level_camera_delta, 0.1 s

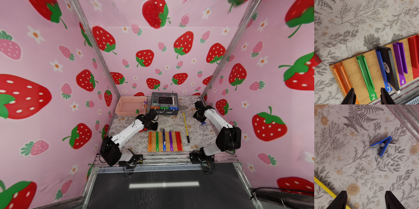R 417 765 439, 31 93 21, 70 -8 -71, 55. L -18 742 337, 32 93 17, 93 -27 -27, 36. Camera 893, 0 77 63, 100 0 0

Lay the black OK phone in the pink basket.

R477485497501453514501 L547526477485478513499
